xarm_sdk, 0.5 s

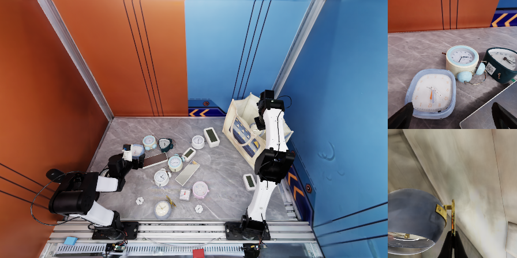R 452 -450 246, 29 -41 -87, 3 -90 43, 3. L 373 284 82, 91 -15 -40, -16 -99 2, 94. Camera -120 -59 901, 65 0 -76, 0 -100 0
right.set_servo_cartesian([451.6, -449.6, 245.7, 153.3, -14.3, 8.7])
right.set_gripper_position(30)
left.set_servo_cartesian([373.2, 283.8, 81.8, 177.6, -66.6, -7.0])
left.set_gripper_position(850)

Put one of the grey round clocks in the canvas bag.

right.set_servo_cartesian([463.2, -449.9, 197.8, 153.7, -11.2, 10.2])
right.set_gripper_position(0)
left.set_servo_cartesian([373.2, 283.8, 81.9, 177.6, -66.6, -7.0])
